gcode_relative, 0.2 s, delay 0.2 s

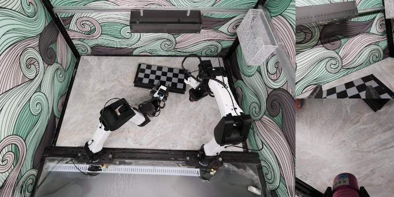R 294 -239 183, 4 18 -98, 54 -83 -13, 32. L 378 -75 185, 89 -39 24, -34 -91 -24, 52. Camera -140 -16 995, 46 3 -89, 3 -100 -2

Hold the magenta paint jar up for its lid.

T1 G91 G1 X0.0 Y0.0 Z0.0 A0.3 B-0.2 C0.3 S0.0
T2 G91 G1 X-43.9 Y-28.2 Z0.5 A0.1 B0.0 C-5.6 S52.1
